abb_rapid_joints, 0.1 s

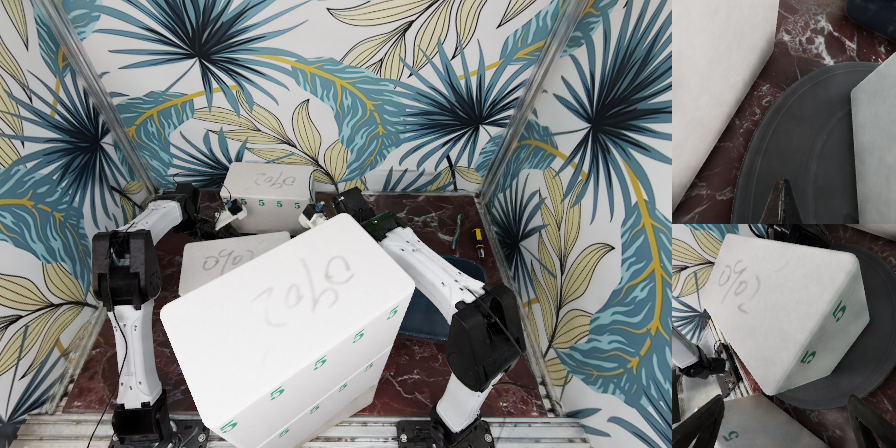R joints 31 99 86 -44 -38 7, 310 7 215, 3 75 -66, 60 -55 -59, 94. L joints 4 134 107 -54 49 66, 483 204 71, 13 -75 -65, -93 -31 17, 0. Camera -109 -55 877, 63 -1 -78, 0 -100 2
T_ROB_R: MoveAbsJ [31.5,98.6,85.9,-44.3,-37.7,6.7], vmax, fine, tool0;
T_ROB_R: g_MoveTo 93.8;
T_ROB_L: MoveAbsJ [3.8,134.0,107.3,-53.9,49.1,65.9], vmax, fine, tool0;
T_ROB_L: g_MoveTo 0.0;

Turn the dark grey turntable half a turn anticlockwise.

T_ROB_R: MoveAbsJ [31.5,98.6,85.9,-44.4,-37.7,6.6], vmax, fine, tool0;
T_ROB_L: MoveAbsJ [2.9,137.1,106.2,-53.3,47.8,65.5], vmax, fine, tool0;
